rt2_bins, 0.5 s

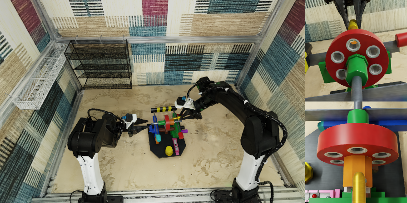R 343 -85 181, -7 71 -70, 100 8 -2, 15. L 328 97 147, 7 -100 1, -98 -7 -18, 26. Camera -147 70 872, 65 -2 -76, -4 -100 -1

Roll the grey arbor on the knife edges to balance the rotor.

0 127 131 127 130 129 126 255 129 117 128 128 128 128 185
